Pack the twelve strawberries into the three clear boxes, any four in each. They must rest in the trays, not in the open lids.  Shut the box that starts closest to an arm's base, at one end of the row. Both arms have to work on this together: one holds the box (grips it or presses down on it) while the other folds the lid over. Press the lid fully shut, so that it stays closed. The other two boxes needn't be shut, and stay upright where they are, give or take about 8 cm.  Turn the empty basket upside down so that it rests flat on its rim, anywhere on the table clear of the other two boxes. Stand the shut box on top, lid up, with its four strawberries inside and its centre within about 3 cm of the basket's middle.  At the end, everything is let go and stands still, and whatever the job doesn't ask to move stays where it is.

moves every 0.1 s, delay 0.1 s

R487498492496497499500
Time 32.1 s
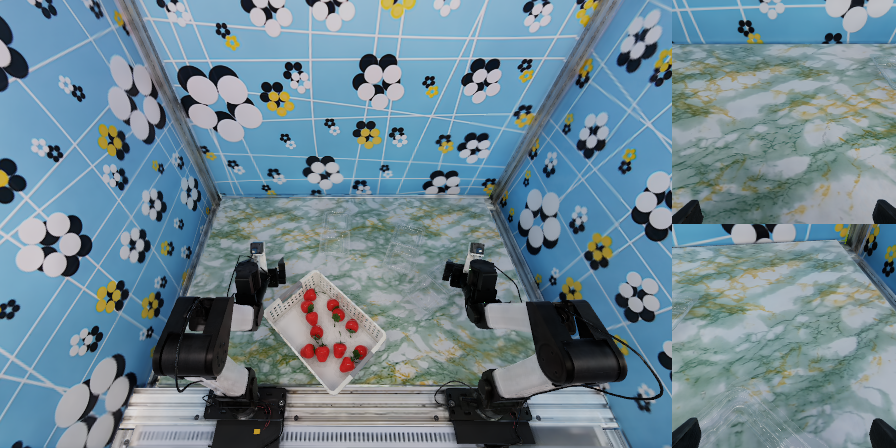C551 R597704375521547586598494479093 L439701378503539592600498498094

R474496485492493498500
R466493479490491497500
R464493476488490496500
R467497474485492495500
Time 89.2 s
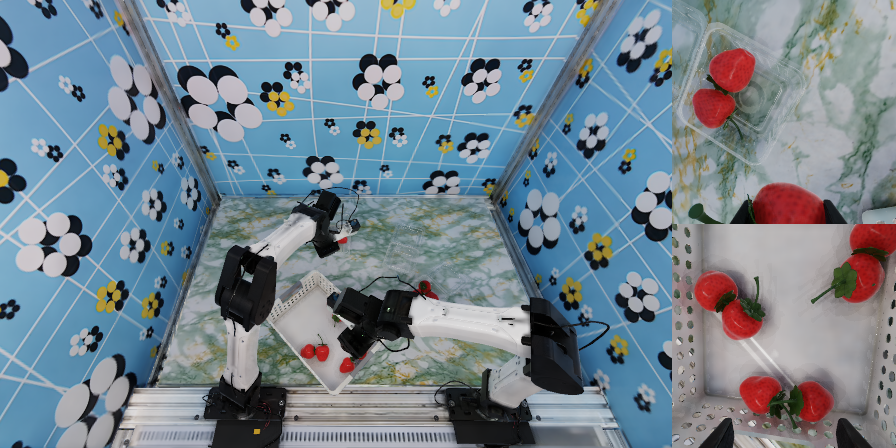C551 R504697313470595509566514574056 L489698387515594530541522412038

R473493496505494507500 L508496523505491494500
R475494496505494506500 L507498522504491494500
R477493497505495506500 L505497520504492495500
R478492498504496506500 L505496518504493495500
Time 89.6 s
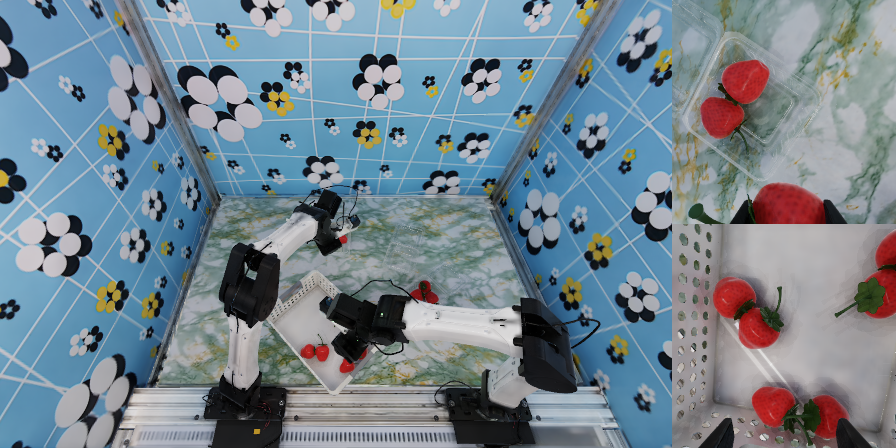C551 R499698311467594509562514577056 L491700390516593532548521415038

R480491498504496506500 L505495518504494496500
R480491498504496506500 L505495518504494496500
R480491497504496506500 L505495518504494496500
R482491498504497506500 L504494515504495497500
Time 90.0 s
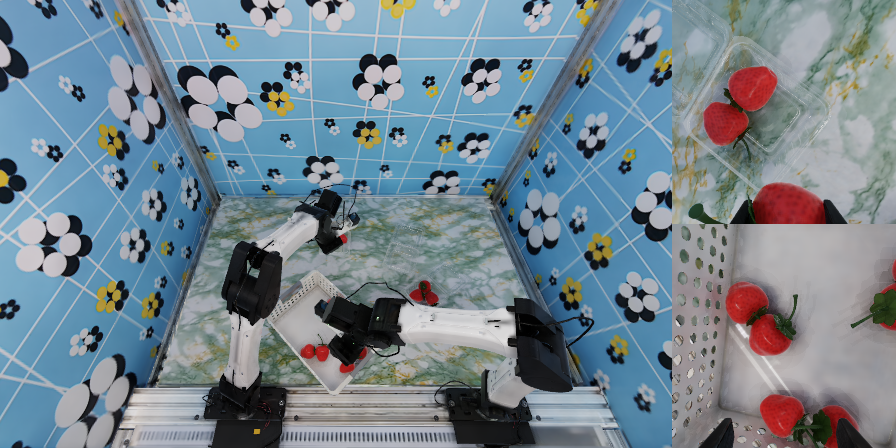C551 R497699310466594509559514579056 L491701393517593533553519417038

R484491500503498506500 L503493513504496497500
R487490501503499505500 L503492512505497498500
R488491501503499505500 L503492512505498498500
R489491501503499504500 L502492511504498498500
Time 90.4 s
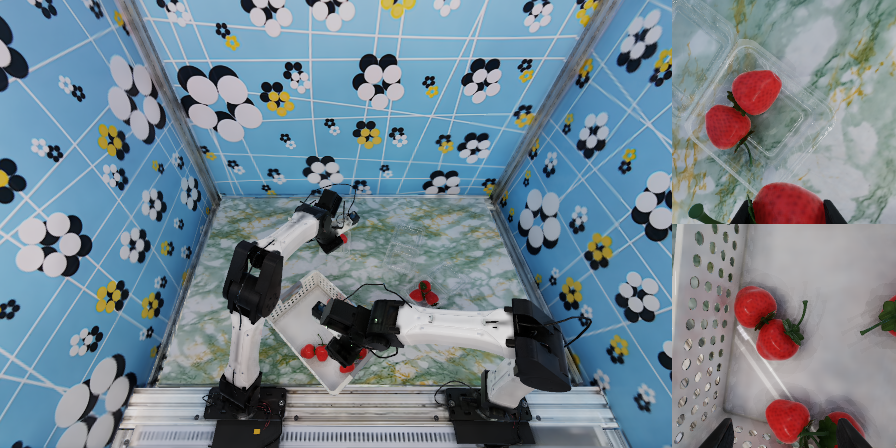C551 R495699309465593509558514580056 L492701393518593533554519418038

R489491501503499504500 L502493510504498499500
R490492501502499504500 L501493509503498499500
R493494501502500503500 L501495507
R497497500 L500498504
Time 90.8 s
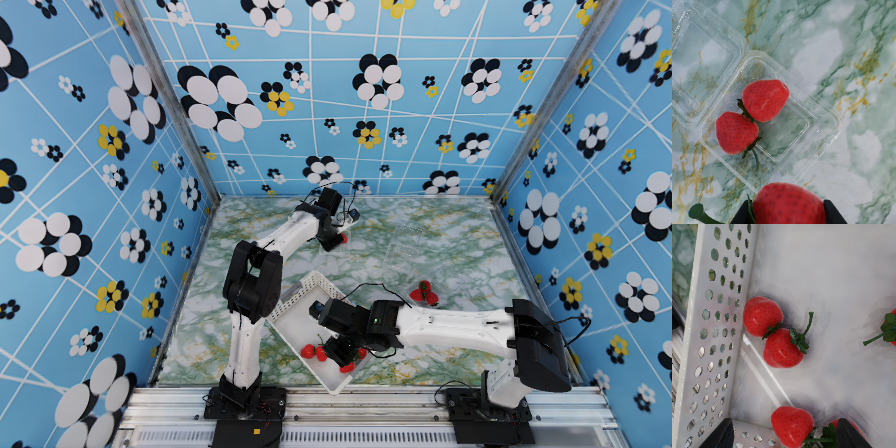C551 R493697309462592511557514581056 L492699395519591536556520419038

L499501502
L498501501
hold
hold
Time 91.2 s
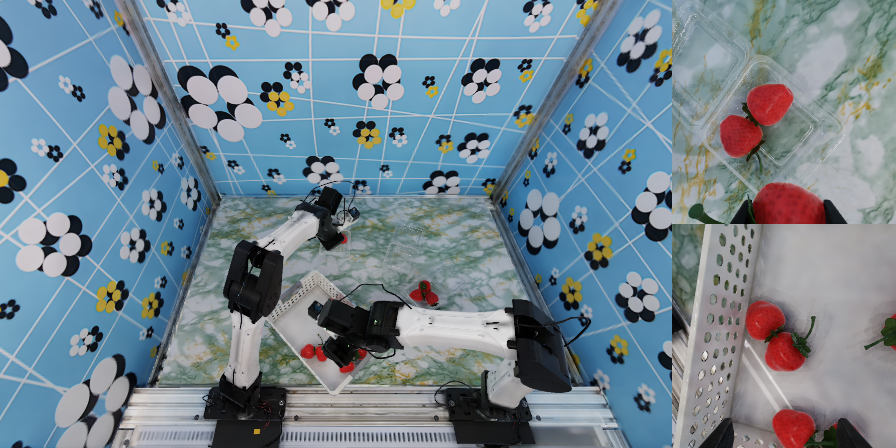C551 R492697309461591512556513581056 L492699396519591537556521420038

hold
hold
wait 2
R495507502499496495500 L504507503499497499500
R491515503499492489500 L509514506499495498500
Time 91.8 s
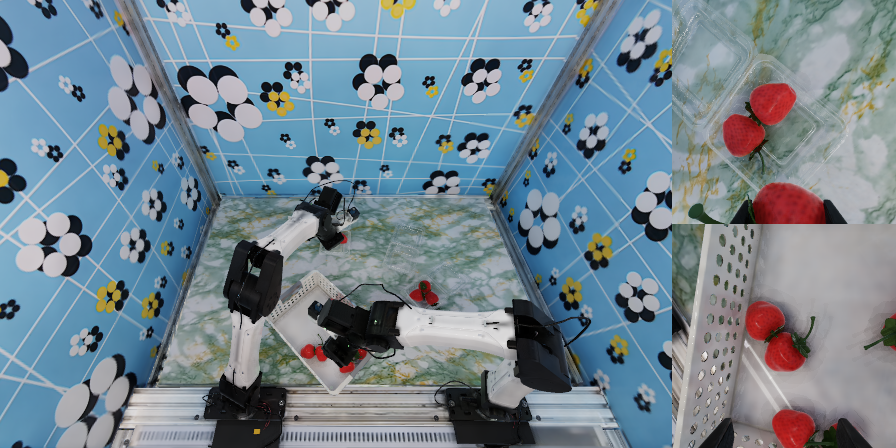C551 R492697309461591512556513581056 L492699396518591537556521420038

R488524503499488484500 L513520509498492497500
R494533502498486480500 L516523510498491496500
R501538500498488482500 L516520511499490495500
R503539499498490485500 L518517510500491495500
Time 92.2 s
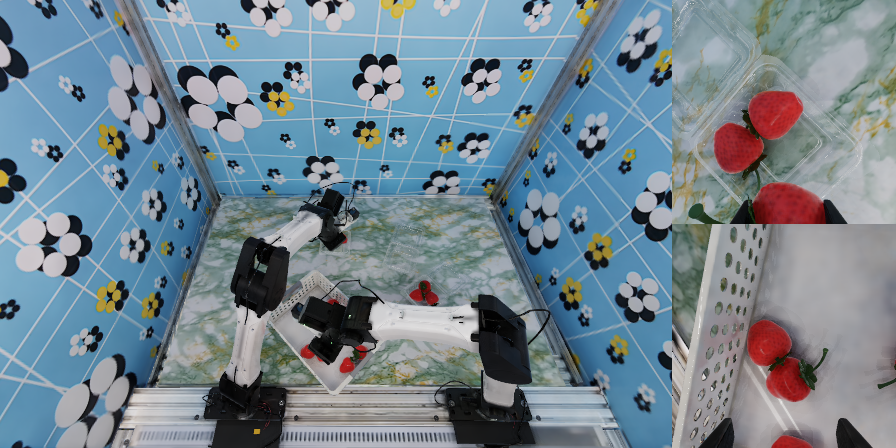C551 R485702312470595509550507586056 L493706400517592536563517425038

R505540499498493489500 L518513508500493496500
R502539500499495493500 L517512506500495496500
R501532500499496496500 L513509503501497497500
R500526501499497498500 L509508500
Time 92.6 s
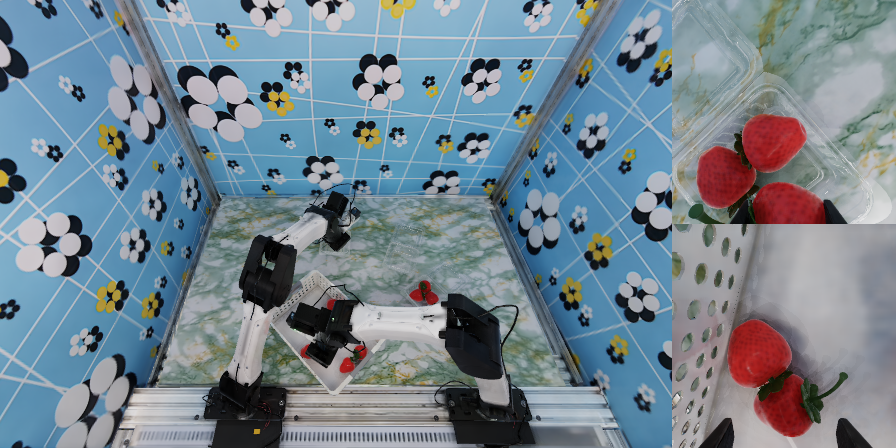C551 R484712312478597507546504589056 L496711403517592536570515430038

R503523500499498497500 L508508499
R506523499499498496500 L507511497
R508520498498499496495 L506512494499501500514
R510517498498499496495 L505513493498501501511
